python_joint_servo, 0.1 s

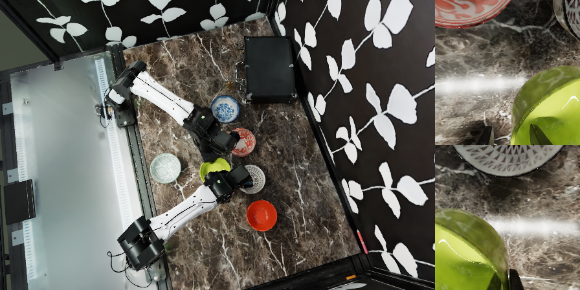R joints 23 98 75 -61 -12 28, 290 -149 111, 1 23 -97, -10 -97 -23, 5. L joints -47 121 106 -64 8 -54, 295 -41 115, 2 -24 -97, 11 -97 24, 34. Camera 251 -294 1132, 8 27 -96, 96 -27 0
right.servo_j([0.400, 1.704, 1.305, -1.072, -0.209, 0.484])
right.gripper.move(0.005)
left.servo_j([-0.818, 2.104, 1.846, -1.114, 0.133, -0.936])
left.gripper.move(0.034)

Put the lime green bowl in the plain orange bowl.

right.servo_j([0.395, 1.705, 1.315, -1.074, -0.222, 0.482])
right.gripper.move(0.000)
left.servo_j([-0.821, 2.024, 1.876, -1.223, 0.134, -0.940])
